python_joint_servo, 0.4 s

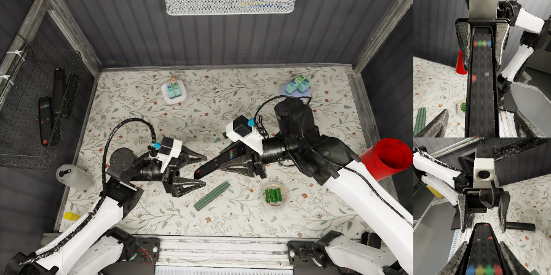R joints 32 74 69 -32 -57 -15, 199 -9 314, -10 94 -32, 96 0 -29, 35. L joints -24 61 27 37 66 -20, 186 53 270, 0 -100 1, -96 0 29, 73. Camera -1 -3 868, 42 7 -90, 2 -100 -6
right.servo_j([0.562, 1.288, 1.204, -0.564, -0.990, -0.265])
right.gripper.move(0.035)
left.servo_j([-0.418, 1.068, 0.472, 0.654, 1.147, -0.344])
left.gripper.move(0.073)

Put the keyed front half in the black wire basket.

right.servo_j([0.562, 1.288, 1.204, -0.564, -0.991, -0.265])
right.gripper.move(0.000)
left.servo_j([-0.426, 1.078, 0.466, 0.657, 1.139, -0.339])
